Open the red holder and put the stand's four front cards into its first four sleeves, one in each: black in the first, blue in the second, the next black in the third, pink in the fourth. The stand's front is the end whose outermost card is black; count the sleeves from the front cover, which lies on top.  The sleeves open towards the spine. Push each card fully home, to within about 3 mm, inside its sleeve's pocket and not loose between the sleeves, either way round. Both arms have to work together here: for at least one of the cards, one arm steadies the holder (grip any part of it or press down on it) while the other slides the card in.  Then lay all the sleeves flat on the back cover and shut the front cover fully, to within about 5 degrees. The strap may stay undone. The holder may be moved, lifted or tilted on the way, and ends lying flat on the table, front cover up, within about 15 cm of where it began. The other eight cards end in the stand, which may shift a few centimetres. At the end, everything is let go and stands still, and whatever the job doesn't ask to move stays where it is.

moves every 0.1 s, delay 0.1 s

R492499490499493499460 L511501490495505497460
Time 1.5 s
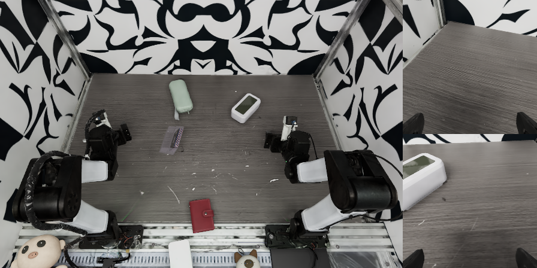C559 R581697370502548587600501497091 L414687372475539588596496528091

R483498480498487498460 L523501479491510494460
R484498480498488498464 L522500480491510494460
R480497476497484497485 L528502477489512493460
R477500473496482496492 L532511472484514492460
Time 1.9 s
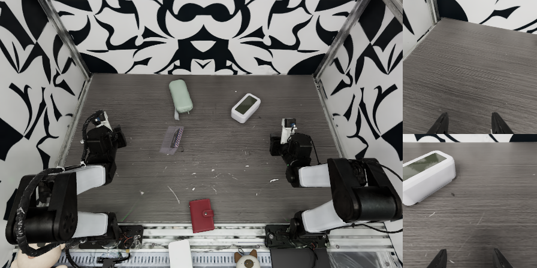C559 R578695366494548587600500506038 L418685367483545588597494522023

R480503475495484496500 L528512476486512493477
R478504473495482496500 L530510473485513492495
R475506471494480496500 L532512470483515491500
R471506464493477495500 L537509466481517489500
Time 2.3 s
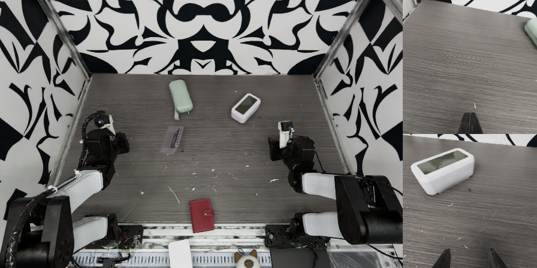C559 R573693361485549586598497519037 L425687361495555583599490513000

R469504462493475495500 L540503466482518489500
R468506461492474495500 L541501466482519488500
R468509459491474495500 L541500465482519488500
R468512456490474495500 L540500464481519488500
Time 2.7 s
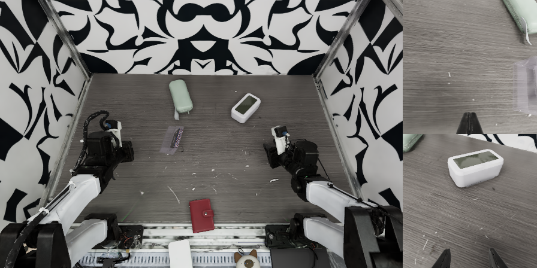C559 R566690353470551580592493539037 L435688352514567573598481499000

R468511456490474495500 L541499463481520488500
R469510456490474495500 L541497463482520489500
R469509456490474495500 L541496462483520489500
R470505458491474495500 L540494462483520488500
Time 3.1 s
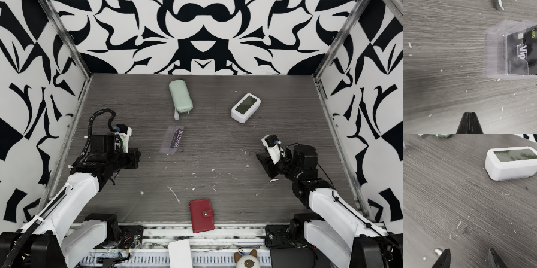C559 R558690343455557568580491560037 L446689342533577555594469487000

R470500460493474495500 L539493462483520488500
R471498461493474496500 L539492462483520488500
R472498460493474496500 L539493461483520488500
R473498460493475496500 L539493461483519488500
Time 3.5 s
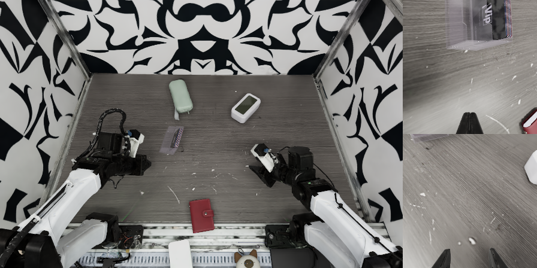C559 R549690333443563553563491577037 L457689332549580534587457477000

R474497459494475496500 L538492462483519487500
R474496459494475496500 L538491463483519487500
R475495460494475496500 L537490463483518487500
R476495460494476496500 L538488463484518486500
